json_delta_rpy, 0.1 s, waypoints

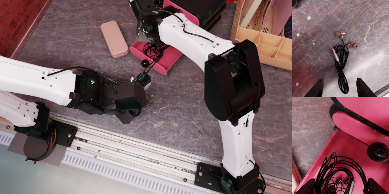R 410 35 97, 59 6 -81, 14 -99 3, 76. L 140 45 64, 39 -23 -89, -52 -85 -1, 48. Camera -89 -65 704, 39 11 -92, 27 -96 0

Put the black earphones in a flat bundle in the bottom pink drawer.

{"right": {"position": {"x": 5.2, "y": 4.8, "z": -5.8}, "rotation": {"roll": 0.9, "pitch": -0.3, "yaw": 0.8}, "grip": 0.62}, "left": {"position": {"x": 4.3, "y": -2.3, "z": 4.3}, "rotation": {"roll": -0.8, "pitch": -1.4, "yaw": 1.3}}}
